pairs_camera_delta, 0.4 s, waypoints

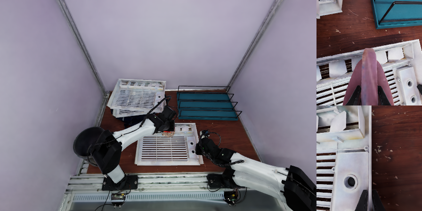R 264 265 837, -14 0 99, 98 11 14, 4. L 70 129 819, 33 17 93, 94 3 -34, 18. Camera 861, -1 -63 -78

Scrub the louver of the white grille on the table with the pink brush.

R: position x=-3 y=+1 z=-1 rotation rx=-0.1 ry=-0.7 rz=-0.4 grip=-4 | L: position x=+53 y=+8 z=+14 rotation rx=-0.3 ry=-1.4 rz=-0.8 grip=-18
